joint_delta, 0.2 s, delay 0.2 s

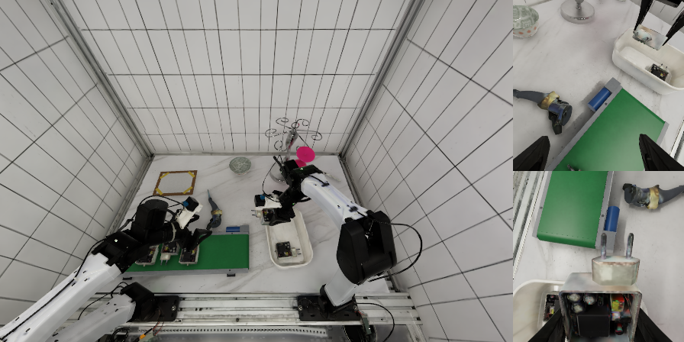R joints 19 98 79 -68 -33 -80, 273 -116 151, -14 53 -84, 98 18 -5, 59. L joints -26 51 38 -29 21 8, 221 126 182, 45 -63 -63, -73 -66 14, 82. Camera -54 -65 800, 65 0 -76, 0 -100 0

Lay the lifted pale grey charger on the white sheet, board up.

R552541493635317555486 L555588497645710654501
